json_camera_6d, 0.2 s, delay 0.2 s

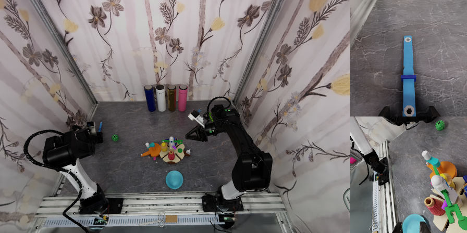R 64 97 727, -90 33 27, 18 -29 94, 17. L -526 118 1017, -14 -30 94, 99 -11 11, 37. Camera 877, 0 -64 -77
{"right": {"position": [0.064, 0.097, 0.727], "rotation": [-0.390, -0.899, -0.200, 0.177, -0.286, 0.942], "gripper": 0.017}, "left": {"position": [-0.526, 0.118, 1.017], "rotation": [-0.071, -0.947, -0.314, 0.988, -0.110, 0.107], "gripper": 0.037}}

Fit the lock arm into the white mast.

{"right": {"position": [0.064, 0.097, 0.726], "rotation": [-0.388, -0.900, -0.198, 0.178, -0.284, 0.942], "gripper": 0.017}, "left": {"position": [-0.527, 0.122, 1.021], "rotation": [-0.093, -0.947, -0.308, 0.986, -0.132, 0.107], "gripper": 0.036}}
